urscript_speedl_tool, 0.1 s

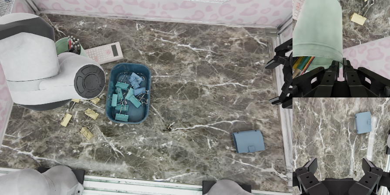R 316 442 163, -1 100 1, -6 1 -100, 85. L -298 568 287, -58 67 47, -62 2 -78, 6. Camera 754, 0 96 28, 100 0 0

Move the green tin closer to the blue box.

speedl(in_tool([0.000, 0.000, 0.000, 0.00, 0.00, 0.00]), a=5) # right
rq_move(0) # right
speedl(in_tool([0.033, 0.058, -0.015, -0.13, 0.01, -0.08]), a=5) # left
rq_move(254) # left
